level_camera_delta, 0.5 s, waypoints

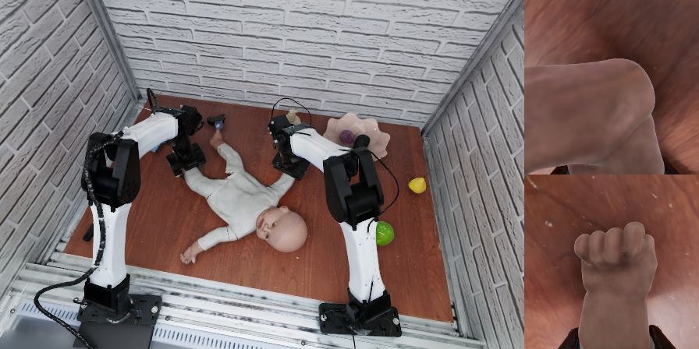R 116 810 554, 14 96 23, 85 1 -53, 41. L -221 810 548, 2 100 -2, 85 -1 53, 50. Camera 846, 2 83 56, 100 -2 0

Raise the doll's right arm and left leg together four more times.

R483510486485494511494 L488509509502502499494
